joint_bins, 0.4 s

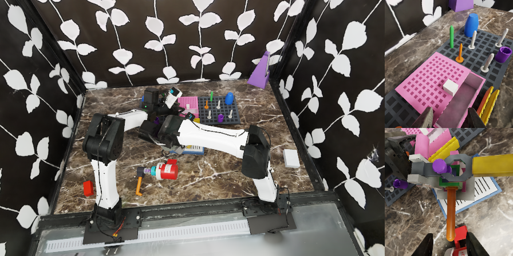R joints 64 114 106 -73 34 104, 255 36 177, 54 -11 -83, -58 -76 -28, 36. L joints -22 120 76 10 31 20, 479 18 103, 46 -75 -48, -85 -53 0, 37. Camera -160 3 880, 55 -4 -84, -9 -100 -1

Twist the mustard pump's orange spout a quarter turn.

130 133 133 126 127 133 102 128 128 128 128 128 128 102
